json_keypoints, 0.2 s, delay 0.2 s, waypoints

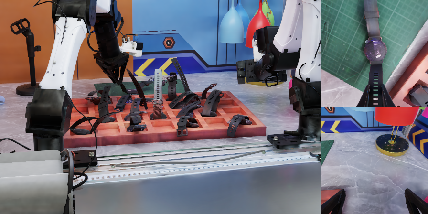R 374 -317 82, 91 -15 -40, -14 -99 4, 96. L 482 91 62, 19 -22 -96, -88 -47 -7, 19. Camera -1071 299 471, 93 -21 -30, -22 -98 0
{"right": {"points": [265.6, -299.8, 129.5, 382.6, -259.8, 79.4, 365.9, -374.9, 83.9]}, "left": {"points": [458.6, 117.6, 176.8, 464.5, 81.5, 60.8, 499.2, 99.9, 63.5]}}

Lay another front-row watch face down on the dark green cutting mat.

{"right": {"points": [265.6, -299.8, 129.6, 382.6, -260.0, 79.5, 365.8, -375.1, 84.1]}, "left": {"points": [462.4, 116.3, 180.1, 472.0, 78.3, 65.4, 502.5, 94.2, 67.8]}}
